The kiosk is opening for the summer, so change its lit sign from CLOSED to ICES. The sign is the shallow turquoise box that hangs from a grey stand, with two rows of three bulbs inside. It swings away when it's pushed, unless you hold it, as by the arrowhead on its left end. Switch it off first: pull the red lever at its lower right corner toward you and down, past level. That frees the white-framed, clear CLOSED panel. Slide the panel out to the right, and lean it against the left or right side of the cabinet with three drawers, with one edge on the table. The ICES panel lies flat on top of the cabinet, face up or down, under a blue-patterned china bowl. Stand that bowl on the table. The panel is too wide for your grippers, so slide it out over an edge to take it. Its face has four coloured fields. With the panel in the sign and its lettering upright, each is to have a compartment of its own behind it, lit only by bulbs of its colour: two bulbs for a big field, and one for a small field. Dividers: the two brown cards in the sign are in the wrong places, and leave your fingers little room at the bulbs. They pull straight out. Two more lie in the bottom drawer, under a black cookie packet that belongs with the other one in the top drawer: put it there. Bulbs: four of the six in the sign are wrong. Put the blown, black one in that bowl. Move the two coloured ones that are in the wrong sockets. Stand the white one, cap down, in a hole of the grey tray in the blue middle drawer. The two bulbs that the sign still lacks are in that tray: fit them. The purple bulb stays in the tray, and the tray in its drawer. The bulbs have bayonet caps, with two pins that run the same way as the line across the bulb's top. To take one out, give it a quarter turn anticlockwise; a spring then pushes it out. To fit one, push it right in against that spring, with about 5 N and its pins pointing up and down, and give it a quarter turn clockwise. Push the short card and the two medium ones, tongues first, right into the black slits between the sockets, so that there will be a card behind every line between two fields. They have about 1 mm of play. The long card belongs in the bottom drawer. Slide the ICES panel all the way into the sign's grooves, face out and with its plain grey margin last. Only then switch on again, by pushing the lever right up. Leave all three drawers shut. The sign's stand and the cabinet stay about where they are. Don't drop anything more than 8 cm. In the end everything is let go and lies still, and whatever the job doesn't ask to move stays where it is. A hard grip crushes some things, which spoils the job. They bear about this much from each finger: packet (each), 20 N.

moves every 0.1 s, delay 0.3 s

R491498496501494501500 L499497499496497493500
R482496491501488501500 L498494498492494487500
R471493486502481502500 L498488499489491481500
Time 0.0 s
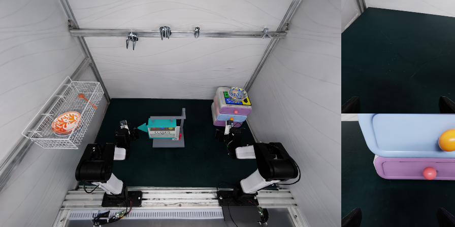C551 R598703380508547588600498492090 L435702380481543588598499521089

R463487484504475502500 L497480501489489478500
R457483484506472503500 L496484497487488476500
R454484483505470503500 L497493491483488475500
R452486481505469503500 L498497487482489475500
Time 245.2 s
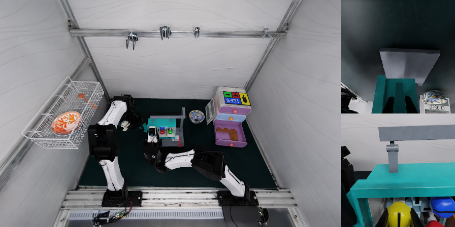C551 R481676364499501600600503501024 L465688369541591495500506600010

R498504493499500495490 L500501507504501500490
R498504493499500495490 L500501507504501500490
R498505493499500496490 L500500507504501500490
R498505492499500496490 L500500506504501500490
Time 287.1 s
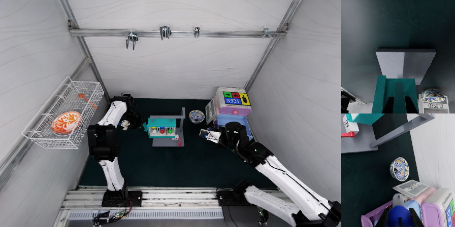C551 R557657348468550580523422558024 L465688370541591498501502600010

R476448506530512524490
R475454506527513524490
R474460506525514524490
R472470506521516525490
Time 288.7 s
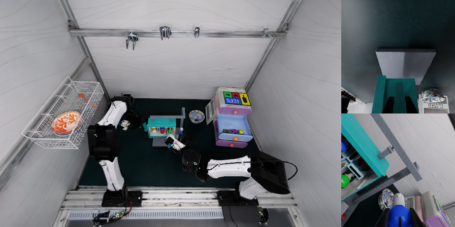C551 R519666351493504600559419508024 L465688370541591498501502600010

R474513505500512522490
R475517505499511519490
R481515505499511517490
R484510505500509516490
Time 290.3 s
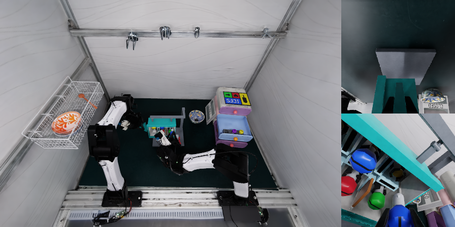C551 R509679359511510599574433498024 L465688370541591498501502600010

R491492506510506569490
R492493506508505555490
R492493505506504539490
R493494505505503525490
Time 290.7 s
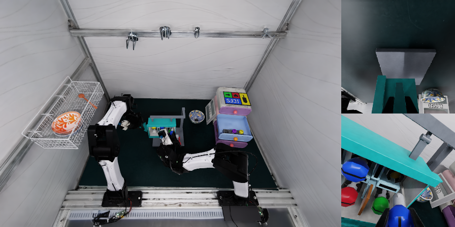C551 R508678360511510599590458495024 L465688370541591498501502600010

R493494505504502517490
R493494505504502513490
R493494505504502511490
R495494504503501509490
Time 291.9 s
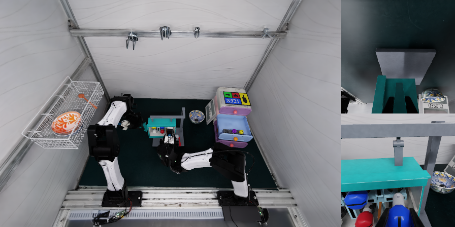C551 R506676362510507599599500490024 L465688370541591498501502600010

R500500502
R499499504500499499490
R499498505
R498497505
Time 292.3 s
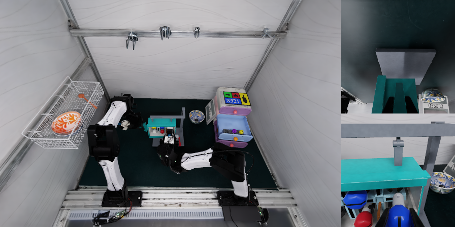C551 R506676362511507599599499489024 L465688370541591498501502600010

R497497505500497500490
R496498503500497500490
R496499502500497500490
R496500501500497500490
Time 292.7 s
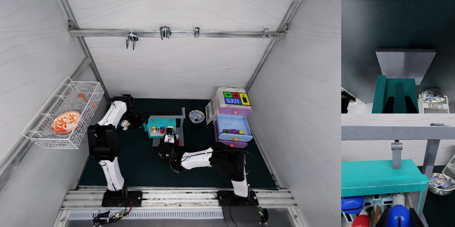C551 R507676363512507599599498488024 L465688370541591498501502600010

R496501500500497500490
R497501500
R498502500
R499502500
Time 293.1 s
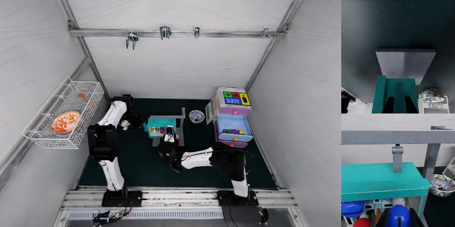C551 R507675363511506599599498489024 L465688370541591498501502600010

R500502500
R501502500
R501502500
R501502500
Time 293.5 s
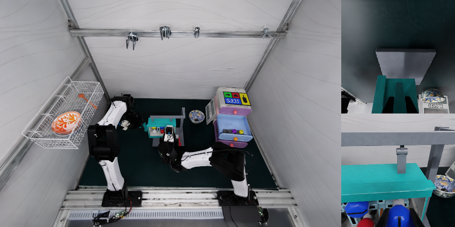C551 R506675364509506599600499491024 L465688370541591498501502600010

R502502500
R501502499
R501502499
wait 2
R500500501
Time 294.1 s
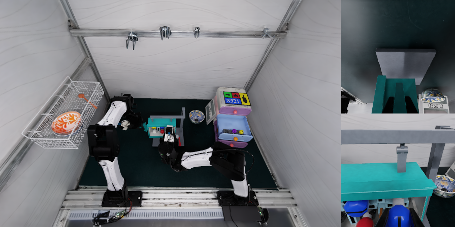C551 R506675364509506599600498491024 L465688370541591498501502600010

R500500502
R500500502
R500500503499499500490
R500499503
R500499504
R500499504
R499498504
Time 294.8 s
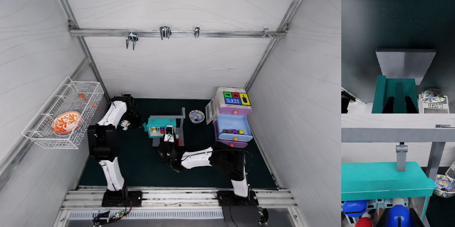C551 R506676364509507599600498491024 L465688370541591498501502600010

R500498504
R500498505
R500498506
R501498508
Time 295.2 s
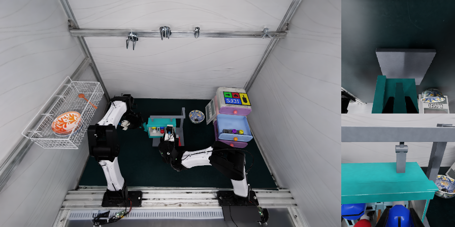C551 R506676365508507599600498492024 L465688371541591499501501600010

R501498507
R501498507
R501498507
R501498507
R501498507
R501498506
R501498506 L501500497
R501498505 L501500496
R501498504 L501500496
R501498504 L501500495497499500490
R501498504 L501500495497499500490
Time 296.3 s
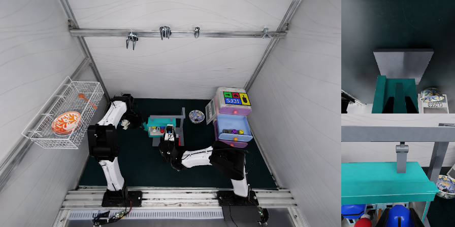C551 R506676366508507599600498492024 L465688372541591500501499600010

R501498504 L500500495497499500490
R501498504 L501500495497499500490
R501498504 L501500496
R501498504 L500500496
R501498504 L500500496
R501498504 L500500496
R501497504500500500490 L500500496
R500496503 L500500496
R500496503501499500490 L500500497
R499495503 L500500497
R499494502 L500500498
R498493502
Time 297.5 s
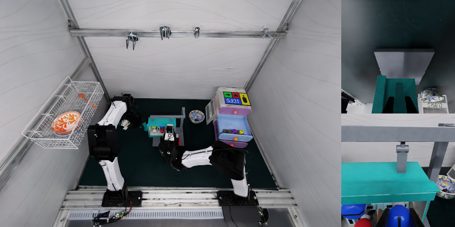C551 R506676366508507599600497492024 L465688371541591500500500600010

R498493502501499503490
R498493503501499503490
R498493503501499503490
R498493503501499503490
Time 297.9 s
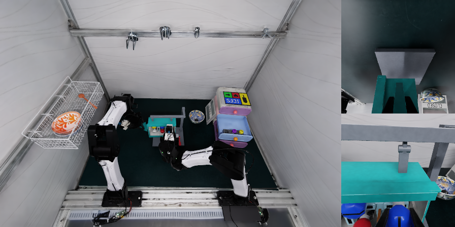C551 R506676366508507599600495493024 L465688371541591499500501600010

R498493503501499503490
R498493503501499503490
R498493503501499503490
R498493503501499503490
R498493503501499503490
R498493503501499503490
R498493503501499503490
R498493503501499503490
R498493503501499503490
R498493503501499503490
R498493503501499503490
R498493501501499503490
R498494500501499503490
R498494498501500503490
R498494497501500503490
R498494496501500503490
R498494494501500503490
R498494494501500503490
R498495494501500503490
R498494495501500503490
R498494495501500503490
R498494495501500503490
R498494495501500503490
R498495495
R498495496
R498495497 L500500502
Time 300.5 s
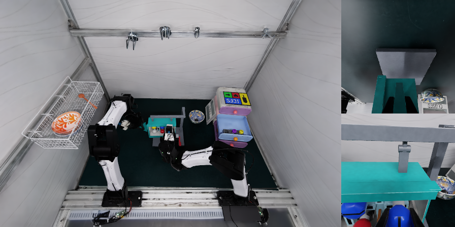C551 R506676365508507599600495492024 L465688370541591498500502600010

R498495497 L500500503
R498495497 L500500504
R499495498 L500500504
R499495499 L500500503
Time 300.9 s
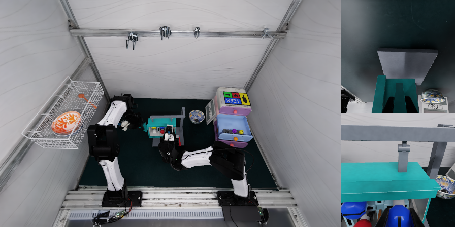C551 R506676365508507599600496492024 L465688370541591497499503600010

R500495499 L500500503
R500495499 L500500503
R500495499 L500500503
R500496499 L500500503
R499498499 L500500503
L500500503
L500500503
L500500503
R499501501 L500500503
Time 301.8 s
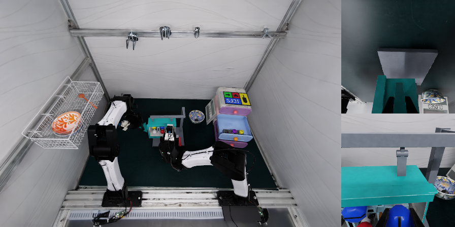C551 R506674365508507599600498492024 L465688370541591497499504600010

R500502501 L500500503
R500502502 L500500503
R500503503 L500500503
R500503504 L500500503
R500503506499499499490 L500500503
R501504507 L500500502
R500504507
R501504506
R502504506
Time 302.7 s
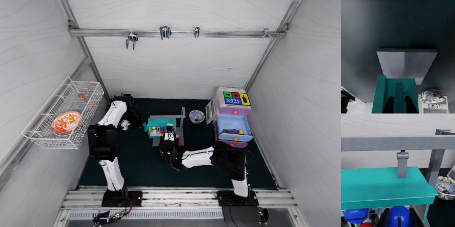C551 R506674365507506600600499493024 L465688370541591498500502600010

R502505506
R502505505
R503505505
R503505505 L500500498
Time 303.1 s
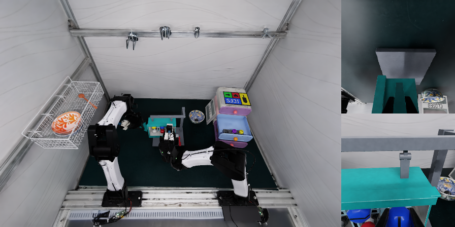C551 R505674365506506600600499494024 L465688371541591499500501600010

R503504504 L500500497
R503504504 L500500497
R503504503 L500500496
R503504503 L500500496
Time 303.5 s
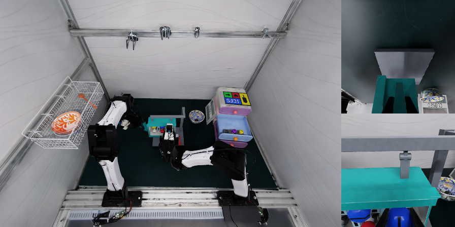C551 R505674366506507600600499494024 L465688371541591500501500600010

R502504503 L500500496
R502504503 L500500496
R502504503 L500500496
R502504503 L500500496
R502504503 L500500496
R502504503 L500500496
R502504503 L500500496
R503505502 L500500496
R502505501 L500500496
R502506501 L500500496
R503507500 L500500497
R503507500 L501500497
R503508500 L500500497
R503508500 L500500497
R503509500498501498490 L500500497
R503509500 L500500497
R503510500 L500500497
R503508500 L500500497
R502508500 L500500497
R501506499
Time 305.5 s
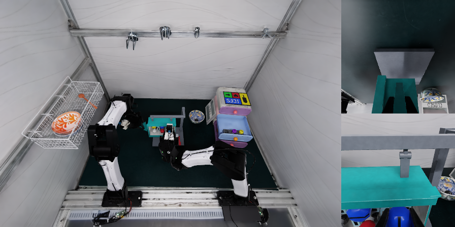C551 R505674366506507600600499494024 L465688372541591500501500600010

R500505496 L501500504
R500505496 L500500505503501500490
R500505497 L500500506503501500490
R500505497 L501500505503501500490
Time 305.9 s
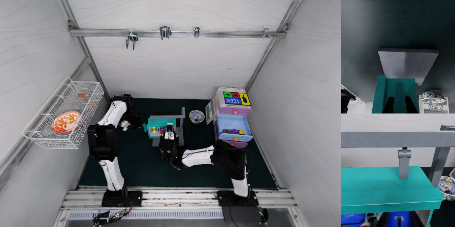C551 R506675367506508599600498494024 L465688369541591496499504600010

R500505497 L500500505503501500490
R500505497 L500500505503501500490
R500505497 L500500505503501500490
R500504497 L500500505503501500490
R501504498 L500500505503501500490
R501504499 L500500505503501500490
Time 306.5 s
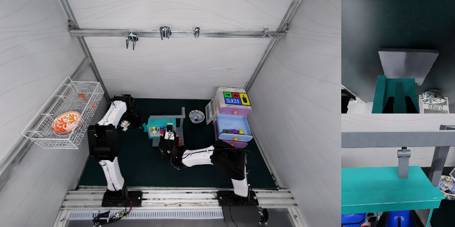C551 R506675366506508599600499494024 L465688369541591496499504600010

R501504500 L500500505503501500490
R501504500 L500500505
R501504500 L500500504
R501504500 L500500503
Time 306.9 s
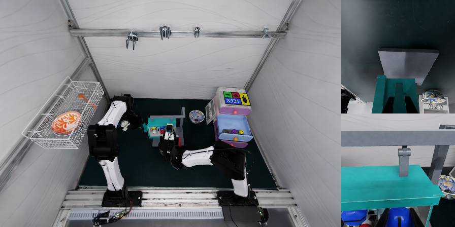C551 R506675366506508599600499494024 L465688369541591497499504600010

R501504500 L500500503
R501504500 L500500503
R501503500 L500500502
R501503500
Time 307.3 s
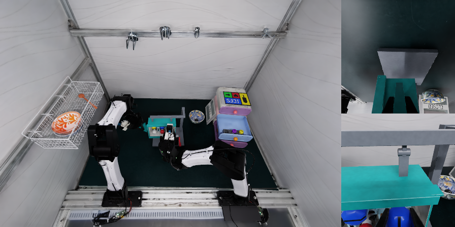C551 R506675366507508599600499493024 L465688370541591497500503600010

R501503499
R500503500
R501503500 L500500498
R501502500 L500500497
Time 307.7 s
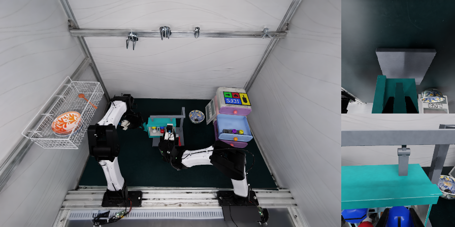C551 R506675366507508599600499493024 L465688371541591499501501600010

R501502500 L500500497
R501502500 L500500497
R500502500 L500500497
R501502500 L500500497
R501502500 L500500497
R501502500 L500500497
R500502500 L500500497
R501502501 L500500497
R502501503 L500500497
R502501504 L500500498
R503501506 L500500497
R502500508 L500500498
R502500511499499500490 L500500498
R501499513 L500500498
R501498516499498501490 L500500498
R501497518498497501490 L500500498
R500497521498497501490 L500500498
R500497520498497501490 L500500498
R500497519498497501490 L500500497
R501498518498497501490 L500500496
R501498516 L500500496
